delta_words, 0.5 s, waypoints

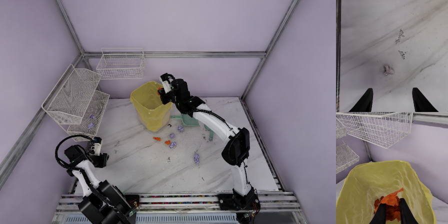R -37 582 619, -59 34 73, 78 0 63, 18. L -362 812 336, 5 82 57, 100 0 -10, 53. Camera 904, 0 78 63, 100 0 0

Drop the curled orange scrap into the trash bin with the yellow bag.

R left 29 up 23 away 11 tipaway 6 ccw 2 tipleft 4 close 14 L right 1 down 15 near 6 tipaway 0 open 1
